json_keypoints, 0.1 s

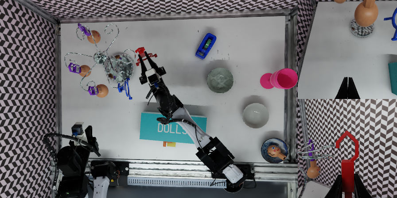R 518 93 285, 86 39 33, 41 -91 0, 18. L 235 326 219, 70 0 -71, 0 -100 0, 0. Camera 377 -4 1071, -2 10 -99, -1 -100 -10
{"right": {"points": [414.2, 46.3, 245.7, 509.8, 110.2, 284.9, 525.3, 75.7, 284.9]}, "left": {"points": [150.3, 325.4, 304.3, 234.8, 315.7, 219.1, 234.9, 335.7, 219.2]}}

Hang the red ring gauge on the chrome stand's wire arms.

{"right": {"points": [412.1, 47.5, 247.4, 511.3, 103.7, 286.1, 519.6, 85.5, 286.1]}, "left": {"points": [150.4, 325.4, 304.3, 234.9, 315.7, 219.1, 234.9, 335.7, 219.2]}}
